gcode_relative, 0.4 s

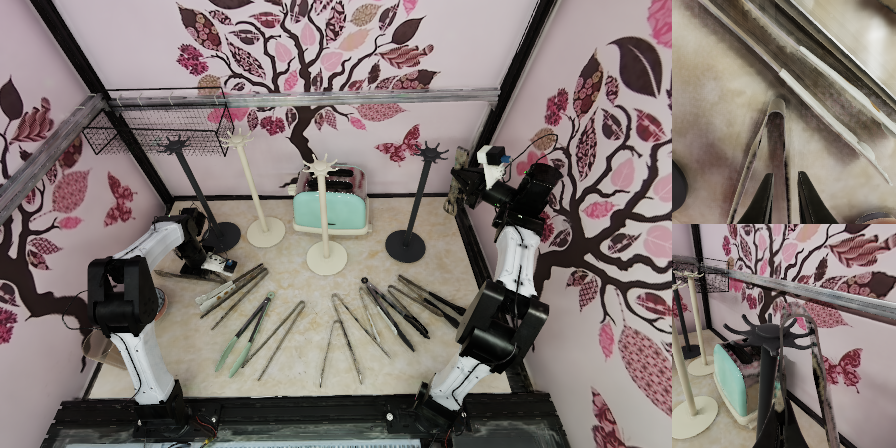R 467 -393 377, 74 68 -2, 67 -73 13, 3. L 384 313 51, 0 0 -100, -98 18 0, 19. Camera -108 -95 883, 64 0 -77, -2 -100 -2

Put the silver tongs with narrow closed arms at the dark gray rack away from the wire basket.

T1 G91 G1 X11.5 Y-0.6 Z-5.5 A-0.2 B0.0 C4.2 S0.0
T2 G91 G1 X0.0 Y0.0 Z0.0 A0.0 B0.0 C0.0 S18.6
